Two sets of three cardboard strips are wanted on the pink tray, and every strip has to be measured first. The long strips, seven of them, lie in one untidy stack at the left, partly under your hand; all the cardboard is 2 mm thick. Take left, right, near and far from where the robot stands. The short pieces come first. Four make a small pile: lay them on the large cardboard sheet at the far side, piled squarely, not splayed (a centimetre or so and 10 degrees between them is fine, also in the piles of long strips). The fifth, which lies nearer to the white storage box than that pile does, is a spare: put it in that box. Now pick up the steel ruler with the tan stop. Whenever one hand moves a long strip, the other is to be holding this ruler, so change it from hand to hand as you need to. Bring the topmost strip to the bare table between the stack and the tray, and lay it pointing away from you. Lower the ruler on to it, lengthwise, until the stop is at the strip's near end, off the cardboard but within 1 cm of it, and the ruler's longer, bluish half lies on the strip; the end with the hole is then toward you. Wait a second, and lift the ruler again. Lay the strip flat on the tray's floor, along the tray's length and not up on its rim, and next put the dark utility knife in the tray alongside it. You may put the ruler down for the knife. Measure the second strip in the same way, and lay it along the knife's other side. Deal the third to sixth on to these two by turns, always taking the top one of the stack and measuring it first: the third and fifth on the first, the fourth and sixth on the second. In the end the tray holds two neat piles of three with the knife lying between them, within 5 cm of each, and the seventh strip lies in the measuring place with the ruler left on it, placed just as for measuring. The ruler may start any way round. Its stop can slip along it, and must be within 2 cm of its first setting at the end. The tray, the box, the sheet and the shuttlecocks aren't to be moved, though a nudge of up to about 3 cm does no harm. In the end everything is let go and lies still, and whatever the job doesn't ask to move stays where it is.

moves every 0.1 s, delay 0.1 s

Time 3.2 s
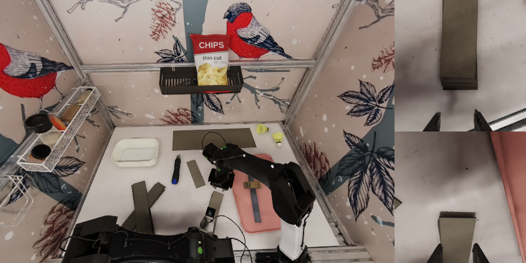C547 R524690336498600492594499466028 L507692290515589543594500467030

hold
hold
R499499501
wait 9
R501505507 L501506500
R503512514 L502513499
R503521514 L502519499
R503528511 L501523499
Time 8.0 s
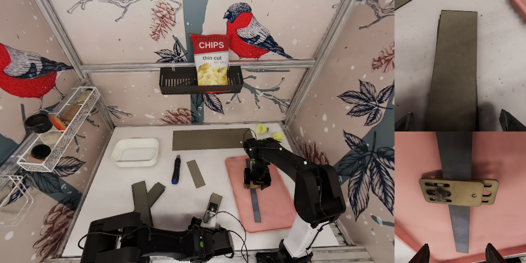C547 R564689335506598480599492488053 L511701303520577560594502466083

R506498498502496499500 L507501506503500497500
R506498498502497499500 L505502505502500498500
R506498498 L503504505
R506498498 L501506504
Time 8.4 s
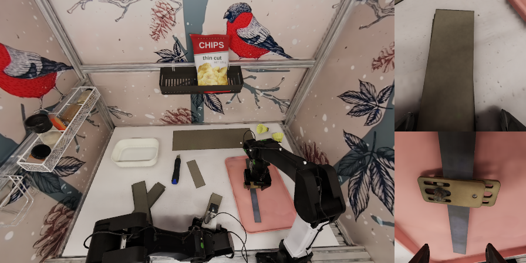C547 R565690335506598480599492491053 L513702304522576562594500466083

R505497498 L499506503
R503498499 L498506501
L497506500
L497506500
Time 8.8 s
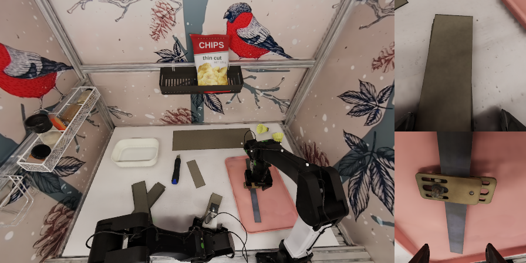C547 R566689334507598481599492493053 L514702305523574564594500466083

L497506500
L497506500
L497506499
L497506499
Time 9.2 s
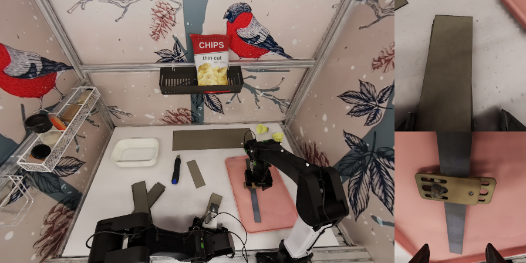C547 R566689334507598481599491494053 L514702305523574564594500466083

R492500501500503500500 L497496499
R483500502501504501500 L497486499
R463500504503508502491 L494477491495500503488
R446500507505511503490 L492468483492501503488
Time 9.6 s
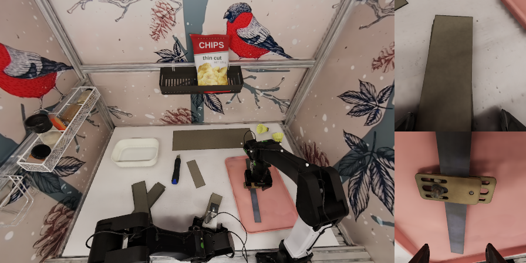C547 R564689334508598482599491492052 L513702305522574563594501466081

R434500510507514504487 L490468472489501503472
R430502511507517504492 L490471464487500501478
R433504511506518504490 L491479458485500501468
R435505510505519504494 L489486458483500502479
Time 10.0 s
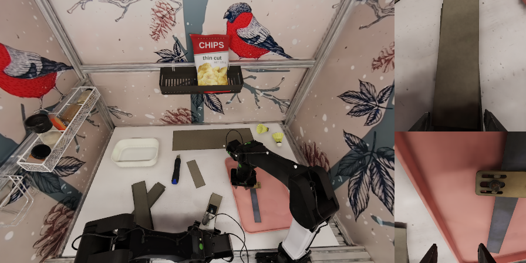C547 R546688336504599489599494484036 L508698298517582554593505464046

R443507509505518504491 L493496471488499500489
R449510507505518504494 L499503483492498498500
R462519503503514503500 L505503492496498496500
R471527500501510502500 L505504495498499496500
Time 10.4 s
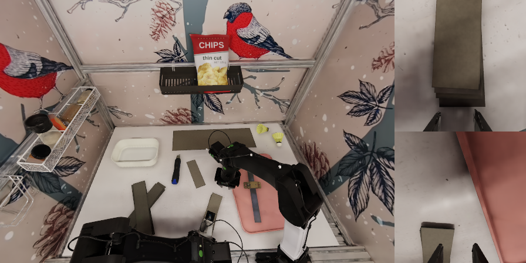C547 R530689337501600495596498471027 L505700290513589544593504464030

R480530499500506501500 L505504497500499496500
R487532496499504501500 L506502498500499496500
R491527497499503501500 L507501498500499496500
R492521499 L506504498500500497500
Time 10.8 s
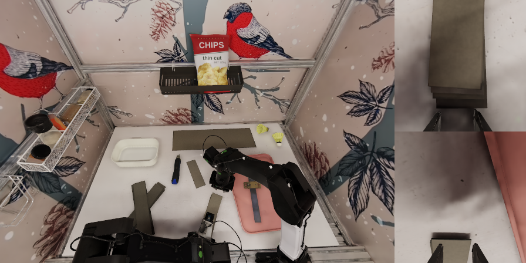C547 R526696337500600497594499466027 L505703289514589543593503465030

R491517500 L504504497
R492517499 L502503497
R493518497 L500503496
R494518496 L500503496
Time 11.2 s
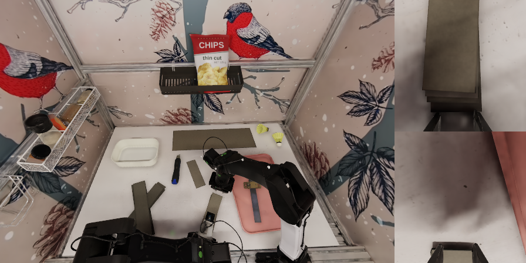C547 R525699337499600498594501465027 L506703290516588544594501465030

R494516496497501499500 L499503496
R494513496 L499503497
R494511497 L499503497
R494509497 L499503496
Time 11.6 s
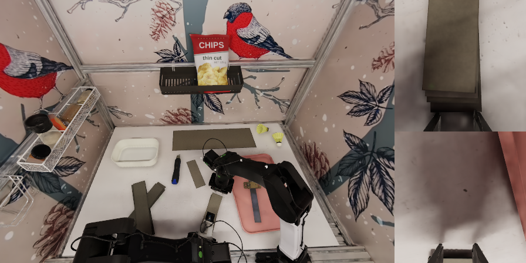C547 R525701337499600498594500465027 L507703290516588544594501465030

R494508497 L499503496
R494507498 L499503496
R495503499 L499503496
R497502500 L499503496
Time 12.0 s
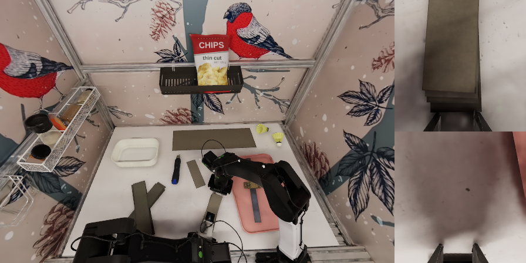C547 R524703336500600496593499464026 L507703290516588544594501465030

R498502500 L499503496
R499502500 L499503496
R499502500 L499503496
R499500498 L499503496
R498499496 L499503496
R497499492 L499503496
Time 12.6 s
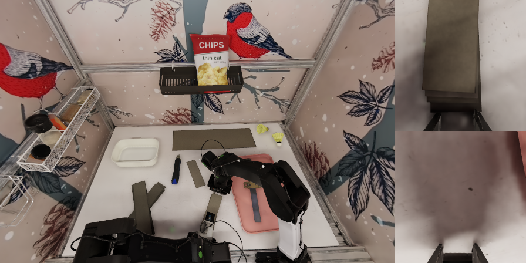C547 R524703337500600496593499464026 L507703290516588544594501465030

R496499489 L499503496
R498499486 L499503496
R500499485 L499503496
R501499482 L499503496
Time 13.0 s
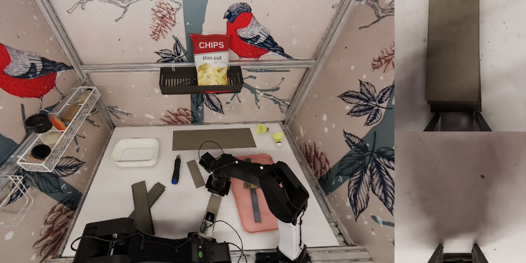C547 R522703335499600497593499464026 L507703290516588544594501465030

R500499480 L499503496
R501499479 L499503496
R502499480 L499503496
R503499482497500500500 L499503496
